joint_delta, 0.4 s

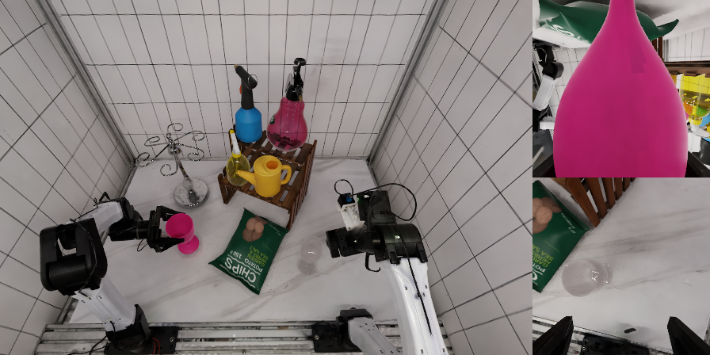R joints 2 55 72 -79 -5 -9, 198 -280 242, 45 10 -89, 21 -98 -1, 87. L joints 14 103 63 -82 79 -52, 280 207 170, 15 -98 -15, 99 13 10, 81. Camera -126 -59 887, 65 -1 -76, -1 -100 0

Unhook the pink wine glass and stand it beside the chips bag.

R500500500500500500501 L500528504456535503481
